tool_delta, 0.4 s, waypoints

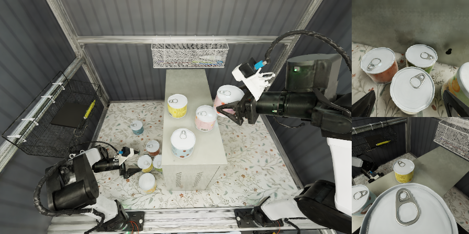R 149 304 309, -71 45 54, 60 -1 80, 74. L -197 708 291, 87 40 29, 32 0 -95, 91. Camera 794, 0 77 63, 100 1 0

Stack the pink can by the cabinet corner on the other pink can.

R515495538486499508460 L500500500500500500501
